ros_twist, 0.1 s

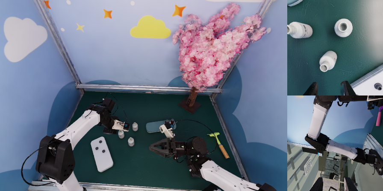R 173 -42 279, 0 99 12, 14 12 -98, 31. L 341 159 126, 10 -28 -96, -97 20 -16, 39. Camera -56 -1 860, 68 0 -73, -1 -100 0

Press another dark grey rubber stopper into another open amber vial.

right_twist: {linear: {x: 0.000, y: 0.000, z: 0.000}, angular: {x: 0.00, y: 0.00, z: 0.00}}
right_gripper: {position: 0.032}
left_twist: {linear: {x: -0.103, y: 0.108, z: 0.000}, angular: {x: 0.37, y: 0.11, z: -0.16}}
left_gripper: {position: 0.040}
